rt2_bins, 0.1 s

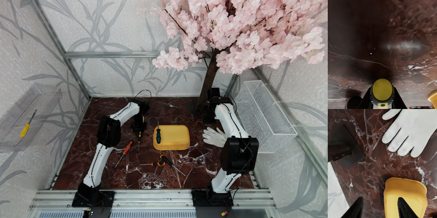R 387 -308 178, 32 1 -95, -95 6 -32, 49. L 369 104 20, -32 1 -95, -2 -100 -1, 25. Camera -125 -60 888, 64 0 -77, 0 -100 0

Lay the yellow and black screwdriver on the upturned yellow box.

0 128 128 128 128 128 128 120 128 127 145 124 120 127 254
